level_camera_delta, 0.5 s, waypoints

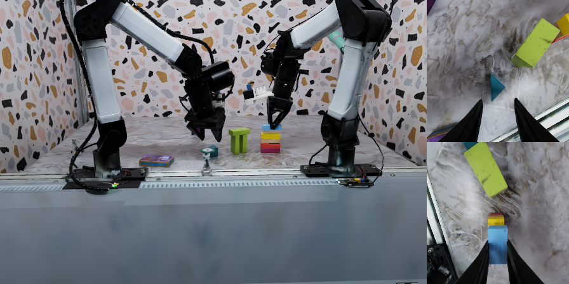R 185 257 1076, -22 98 0, 5 1 100, 27. L -9 279 1010, 20 89 40, 90 -1 -43, 50. Camera 347, 0 28 96, 100 0 0

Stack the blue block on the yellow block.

R497495497501499504473 L500500500500500500501
